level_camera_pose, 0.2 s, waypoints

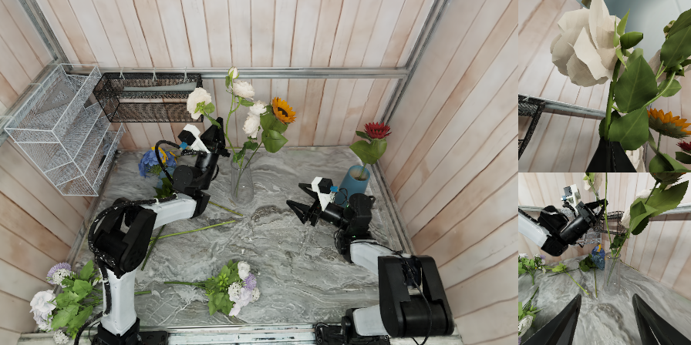R 112 675 466, -83 1 55, 55 1 83, 70. L -112 519 609, 31 -61 73, 81 -23 -54, 0. Camera 901, 0 77 63, 100 0 0
R528669366417501555555501583070 L472630402531439573581477446000

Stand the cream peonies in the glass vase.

L474640403531441575582476448000
